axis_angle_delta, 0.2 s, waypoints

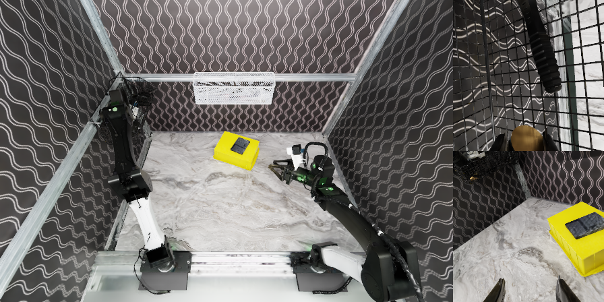R 318 -135 257, 55 81 -20, 73 -59 -35, 44. L 482 524 298, 43 48 -77, -5 -84 -55, 30. Camera -125 58 902, 62 1 -78, 1 -100 0

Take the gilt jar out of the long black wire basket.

right position: 0.0 0.0 0.0; rotation: -0.35 -0.28 -0.89 0.1; gripper: 4.5
left position: 0.0 -0.1 0.2; rotation: 0.02 0.20 -0.98 0.7; gripper: 2.1
